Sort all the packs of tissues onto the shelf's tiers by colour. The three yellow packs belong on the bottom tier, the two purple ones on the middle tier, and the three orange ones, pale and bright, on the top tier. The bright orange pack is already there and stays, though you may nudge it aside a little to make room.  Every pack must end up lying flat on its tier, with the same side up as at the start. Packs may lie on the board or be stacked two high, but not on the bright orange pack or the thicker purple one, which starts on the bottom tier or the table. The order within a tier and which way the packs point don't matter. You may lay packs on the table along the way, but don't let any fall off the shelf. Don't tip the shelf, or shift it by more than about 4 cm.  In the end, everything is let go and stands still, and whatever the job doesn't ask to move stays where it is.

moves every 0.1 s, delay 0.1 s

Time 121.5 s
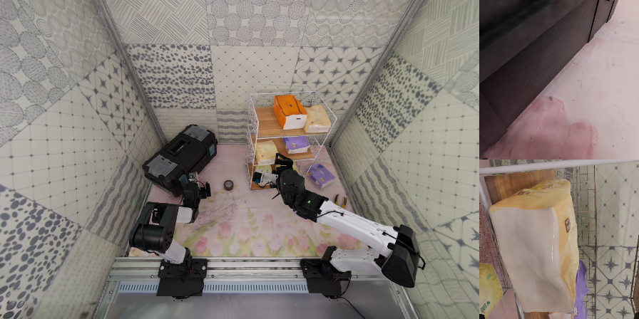C551 R542649365490520597508403521093 L447709375493547588599496510093

R500511482504513518500
R502507488504512514500
R502506492503509511500
R501508494502507507500
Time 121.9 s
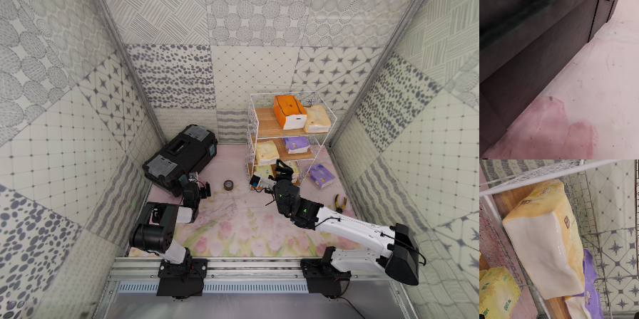C551 R540650359496515599525404516093 L447709375493547588599496510093

R498513494501505504500
R496515494500503502500
R495516494
R495516494500503500500
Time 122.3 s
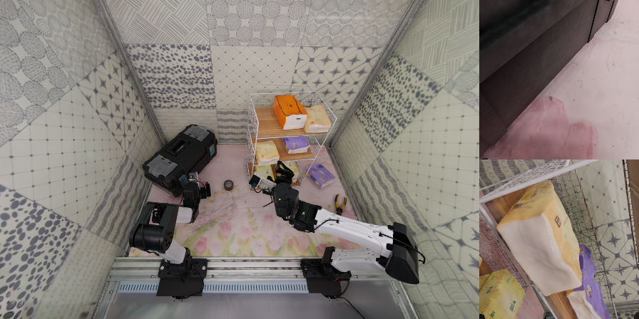C551 R539650357497513599532406513093 L447709375493547588599496510093

R497515495
R499514497499505522500
R500513499498508544500
R500512500498510563500
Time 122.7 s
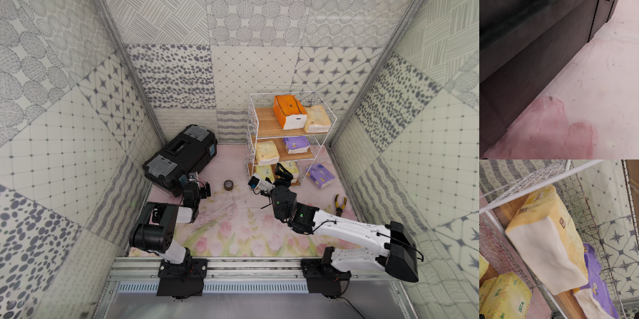C551 R538651356498512599543410512093 L447709375493547588599496510093

R500511500498511573500
R500511500498511577500
R500511500498511580500
R500511499498508558500
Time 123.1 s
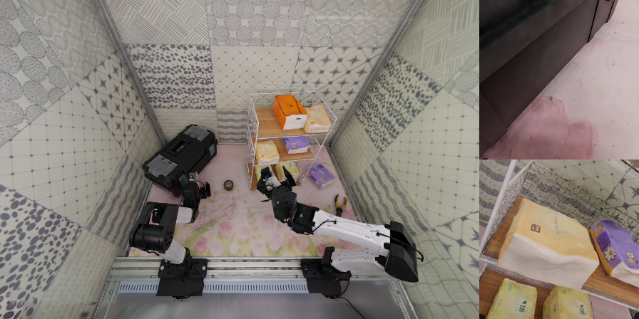C551 R538651356498512599591459507093 L447709375493547588599496510093

R500511499498506535500
R500512499498503516500
R500512499498502506500
R500512499
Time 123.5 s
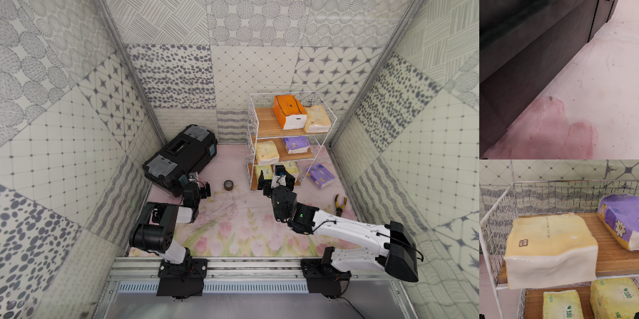C551 R538650356498512599600499502093 L447709375493547588599496510093

R500512499
R500512500498501497500
R500510500499501496500
R500506500499501497500
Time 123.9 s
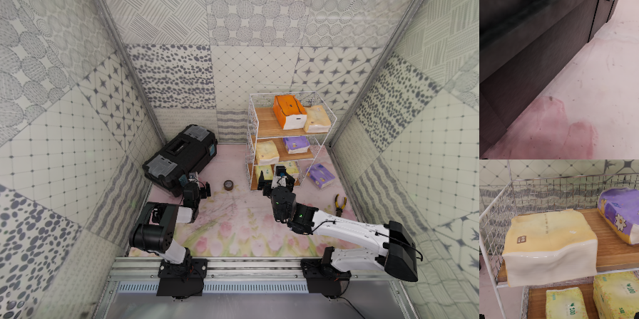C551 R538652356499513599600501501093 L447709375493547588599496510093

R500503499
hold
hold
hold
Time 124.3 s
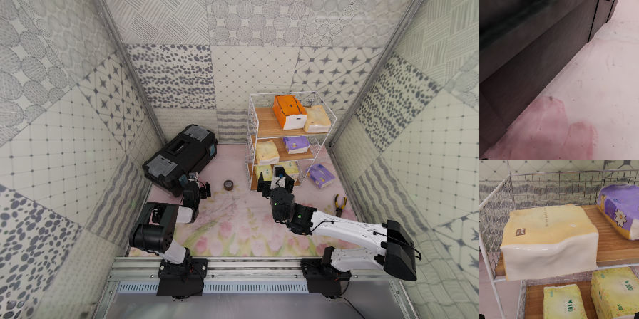C551 R538653356500514599600500500093 L447709375493547588599496510093

hold
R494496511502493500500
R487493522504486500500
R487494530504484501500
R491497534504485501500
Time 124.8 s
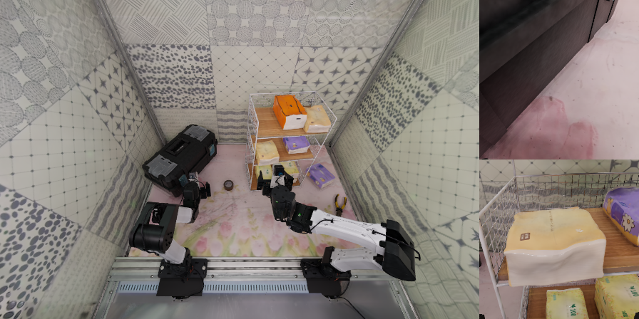C551 R537653359496513599600499505093 L447709375493547588599496510093

R491498529503488501500
R491498525503491501500
R489496521503494501500
R488492520503495502500
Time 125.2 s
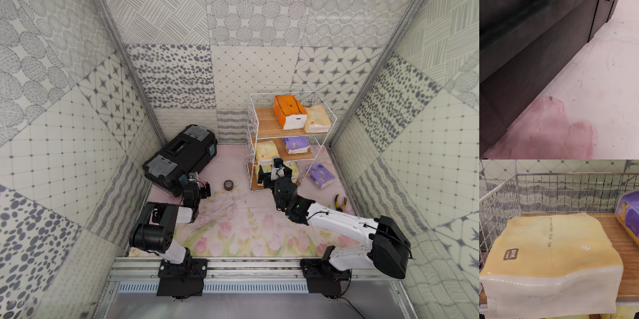C551 R538656368490514599599497511093 L447709375493547588599496510093

R490486520503496503500
R492481519504497505500
R494480517505498505500
R495483512504498504500
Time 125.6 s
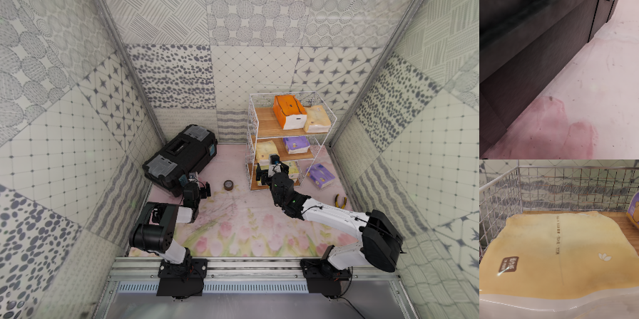C551 R536658373489515598599496512093 L447709375493547588599496510093

R496484511504498504500
R496484511504498504500
R497483513504498504500
R496484514504498503500
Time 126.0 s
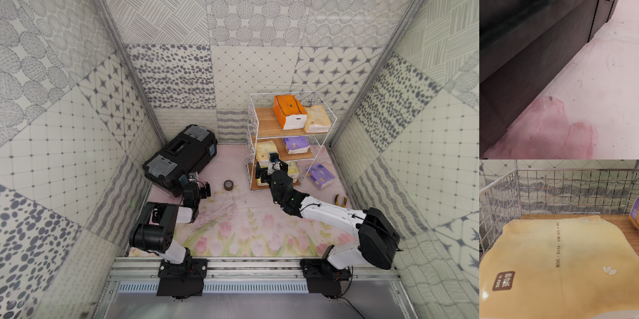C551 R536658376489515598599496512093 L447709375493547588599496510093

R496484512504498503500
R496484509504498503500
R497484506504498504500
R497484505504498504500
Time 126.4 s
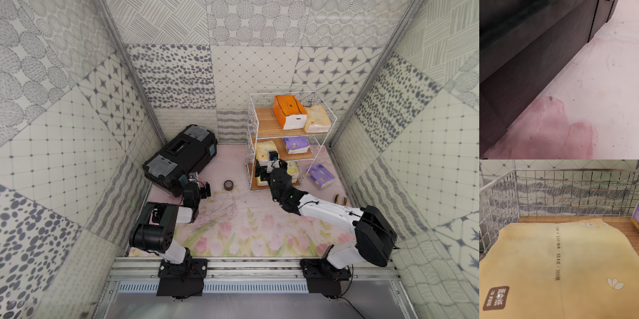C551 R535658378489515598599496511093 L447709375493547588599496510093

R497484505504498504500
R497484505504498504500
R498486504503498503500
R498491503502499502500
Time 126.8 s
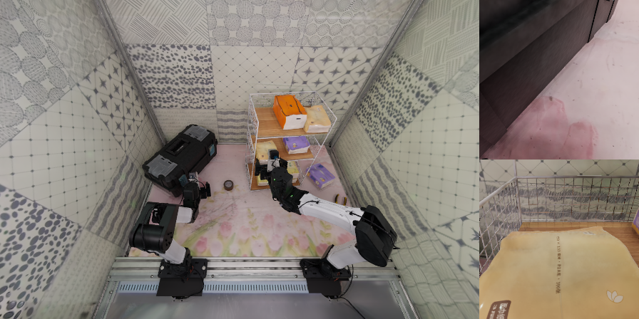C551 R535655379488513599599498512093 L447709375493547588599496510093

R499496501
hold
hold
hold
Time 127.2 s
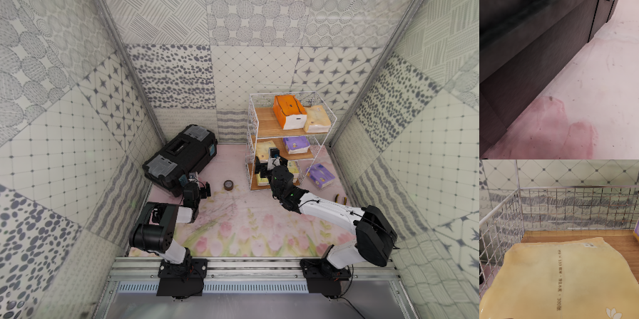C551 R535654379487511599599499513093 L447709375493547588599496510093

R500501500500500500460
R500501500500500500460
R500501500500500500460
R501501500500500500460
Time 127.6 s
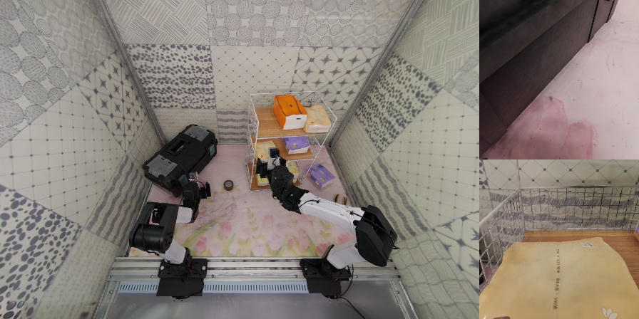C551 R534654379487511599599499513080 L447709375493547588599496510093

R501501500500500500460
R500501500500500500460
R502497497
R503492495502501499490
R506487485503502500490
R509482475505502500490
